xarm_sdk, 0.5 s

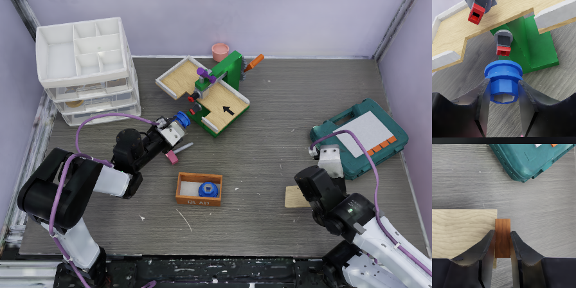R 190 -303 122, 71 -35 -62, -11 -91 39, 17. L 393 102 125, 74 -66 -8, -62 -64 -46, 32. Camera -153 4 980, 49 -1 -87, -1 -100 0
right.set_servo_cartesian([189.8, -303.4, 122.4, 147.5, -43.1, 16.6])
right.set_gripper_position(164)
left.set_servo_cartesian([393.4, 102.5, 124.8, -100.4, -62.4, -122.4])
left.set_gripper_position(304)

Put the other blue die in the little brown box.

right.set_servo_cartesian([189.7, -303.4, 122.3, 147.5, -43.0, 16.6])
right.set_gripper_position(7)
left.set_servo_cartesian([369.1, 96.1, 125.6, -123.8, -54.9, -104.8])
left.set_gripper_position(200)
